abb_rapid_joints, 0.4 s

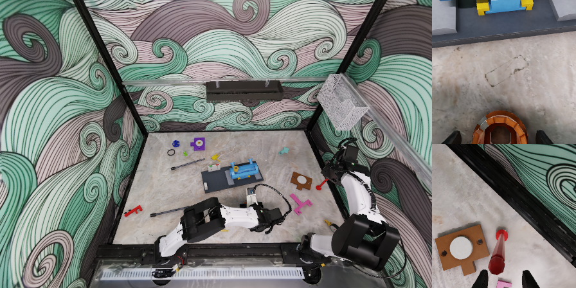R joints -24 77 63 -47 11 19, 286 -468 172, 36 -36 -86, -72 -70 -1, 30. L joints -76 125 84 -38 -46 -77, 214 -85 29, 72 5 -69, 8 -100 1, 66. Camera -114 61 905, 64 1 -77, -1 -100 -2
T_ROB_R: MoveAbsJ [-23.9,77.1,63.1,-47.4,10.8,19.4], vmax, fine, tool0;
T_ROB_R: g_MoveTo 29.7;
T_ROB_L: MoveAbsJ [-76.4,125.3,83.7,-38.5,-45.7,-77.0], vmax, fine, tool0;
T_ROB_L: g_MoveTo 65.8;

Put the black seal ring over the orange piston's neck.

T_ROB_R: g_MoveTo 29.9;
T_ROB_L: MoveAbsJ [-79.4,119.7,85.5,-49.4,-45.7,-81.9], vmax, fine, tool0;
T_ROB_L: g_MoveTo 66.0;
